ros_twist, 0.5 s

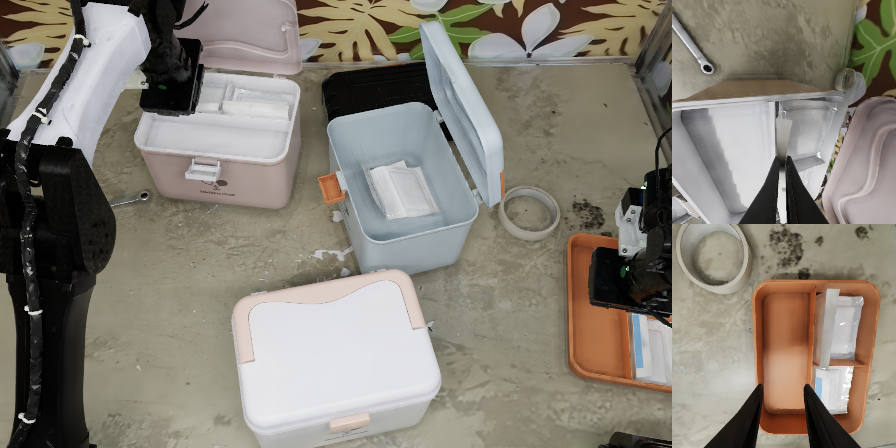R 244 -350 75, 29 -7 -96, -21 -98 0, 43. L 524 204 145, 32 -5 -95, 94 -13 33, 9. Camera -98 16 789, 54 -2 -84, -3 -100 0

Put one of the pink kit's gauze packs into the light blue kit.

right_twist: {linear: {x: 0.000, y: 0.000, z: 0.000}, angular: {x: 0.00, y: 0.00, z: 0.00}}
right_gripper: {position: 0.043}
left_twist: {linear: {x: -0.037, y: 0.002, z: 0.084}, angular: {x: -0.02, y: -0.08, z: -0.02}}
left_gripper: {position: 0.000}
